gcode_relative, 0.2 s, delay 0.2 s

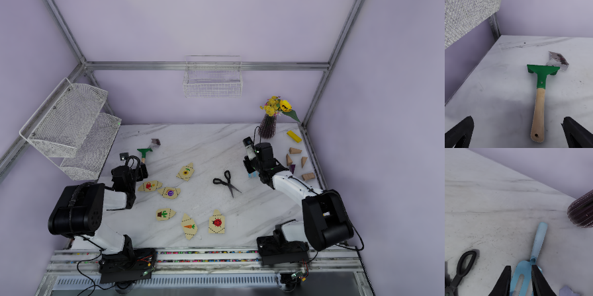R 359 -219 136, 78 18 -59, 35 -92 18, 22. L 390 335 89, 90 20 -38, 17 -98 -10, 94. Camera -179 -38 904, 62 -6 -79, -10 -100 0

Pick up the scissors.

T1 G91 G1 X-8.1 Y17.8 Z-9.3 A-3.0 B6.1 C3.8 S20.5
